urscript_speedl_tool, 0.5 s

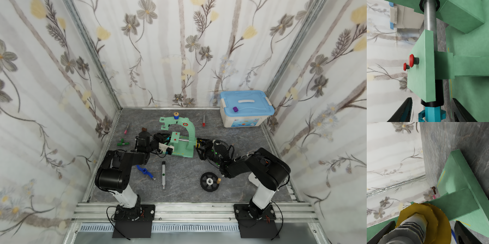R 92 795 470, -63 24 74, -4 94 -33, 71. L -97 790 510, 69 33 64, -9 92 -38, 48. Camera 897, 0 78 63, 100 0 0

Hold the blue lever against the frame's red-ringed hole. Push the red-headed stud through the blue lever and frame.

speedl(in_tool([-0.001, 0.001, 0.000, 0.00, 0.00, 0.00]), a=5) # right
rq_move(65) # right
speedl(in_tool([0.000, 0.001, 0.000, 0.01, 0.00, 0.00]), a=5) # left
rq_move(128) # left
